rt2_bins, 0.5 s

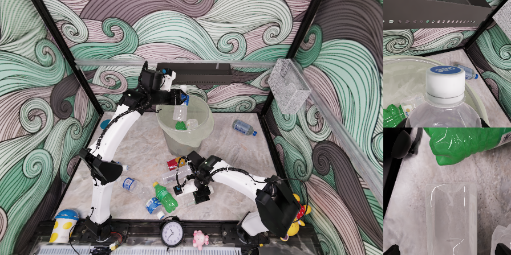R 149 -80 82, -13 30 -95, 93 36 -1, 85. L 476 -19 379, 62 -62 -47, -48 -78 40, 61. Camera -127 -71 879, 64 0 -76, 1 -100 0

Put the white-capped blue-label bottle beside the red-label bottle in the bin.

0 127 133 112 128 127 126 25 137 110 72 136 157 139 108
